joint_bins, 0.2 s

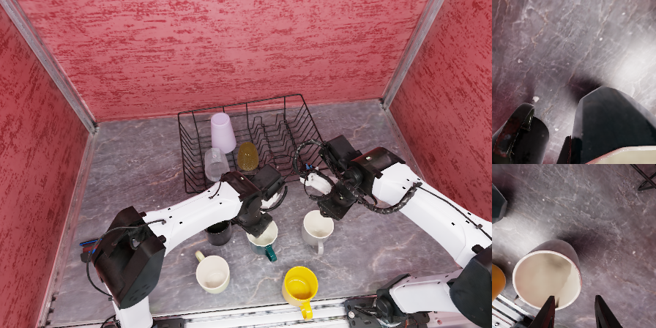R joints 23 80 65 -66 -4 -19, 239 -191 146, 13 11 -99, 68 -74 0, 37. L joints -52 106 81 -55 -2 -5, 237 9 89, 12 -11 -99, -73 -68 -1, 7. Camera -82 43 854, 56 -4 -83, -9 -100 -2

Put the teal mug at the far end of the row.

128 128 128 128 128 128 97 128 127 131 124 128 128 0
